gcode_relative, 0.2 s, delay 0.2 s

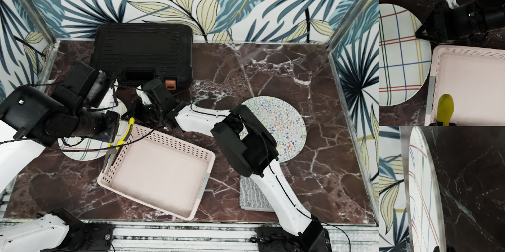R 367 210 43, 8 87 -48, 3 -48 -88, 4. L 240 188 245, 38 -8 -92, -22 -97 -1, 11. Camera -27 -10 800, 44 0 -90, 2 -100 0

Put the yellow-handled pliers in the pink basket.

T1 G91 G1 X0.0 Y-0.1 Z-2.2 A0.0 B0.2 C-0.3 S0.0
T2 G91 G1 X0.0 Y0.0 Z0.0 A0.0 B0.0 C0.0 S0.0
